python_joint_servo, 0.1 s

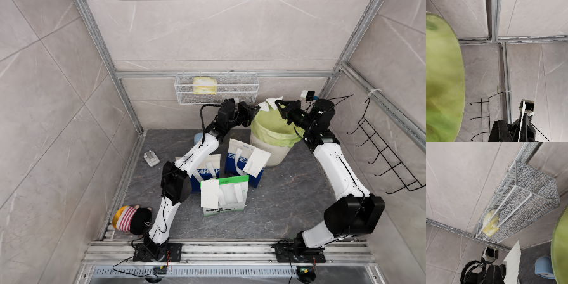R joints 1 90 89 1 -32 64, 484 -211 435, 84 54 -1, 22 -36 -91, 0. L joints -36 129 129 3 21 -91, 499 -133 396, 54 -84 4, -3 4 100, 0. Camera -122 62 887, 65 1 -76, 0 -100 -1
right.servo_j([0.014, 1.570, 1.546, 0.011, -0.563, 1.119])
right.gripper.move(0.000)
left.servo_j([-0.626, 2.252, 2.247, 0.050, 0.369, -1.588])
left.gripper.move(0.000)

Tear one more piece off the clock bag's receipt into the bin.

right.servo_j([-0.173, 1.849, 1.856, -0.101, -1.074, 0.536])
left.servo_j([-0.628, 2.249, 2.236, 0.047, 0.357, -1.586])
